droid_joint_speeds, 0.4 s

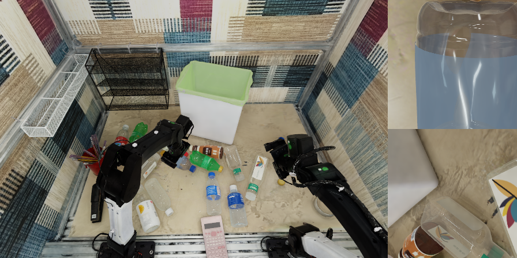R joints 13 54 47 -36 1 73, 287 -243 194, 69 14 -71, -60 -43 -68, 87. L joints -28 111 87 -59 -5 -85, 351 130 80, 13 2 -99, 83 -54 10, 78. Camera -119 49 868, 63 0 -78, -2 -100 -2

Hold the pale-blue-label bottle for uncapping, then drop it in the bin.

[0.49, -0.13, -0.10, 0.15, 0.12, 0.42, 0.05, 0.01, 0.11, -0.14, 0.24, 0.00, 0.02, 0.34]
